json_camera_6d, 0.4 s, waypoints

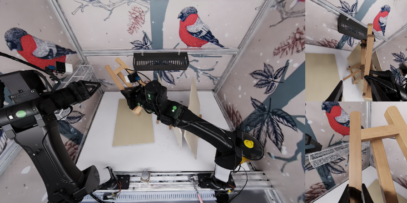R -128 -48 501, -82 -39 42, 58 -57 59, 18. L -234 -60 442, 52 -43 74, 75 -18 -64, 44. Camera 797, -1 -64 -77
{"right": {"position": [-0.128, -0.048, 0.501], "rotation": [-0.008, -0.724, -0.689, 0.576, -0.567, 0.589], "gripper": 0.018}, "left": {"position": [-0.234, -0.060, 0.442], "rotation": [-0.408, -0.884, -0.226, 0.748, -0.183, -0.638], "gripper": 0.044}}

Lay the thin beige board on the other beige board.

{"right": {"position": [-0.006, -0.093, 0.441], "rotation": [-0.001, -0.641, -0.768, 0.796, -0.465, 0.387], "gripper": 0.000}, "left": {"position": [-0.215, -0.061, 0.459], "rotation": [-0.476, -0.851, -0.221, 0.798, -0.313, -0.515], "gripper": 0.044}}
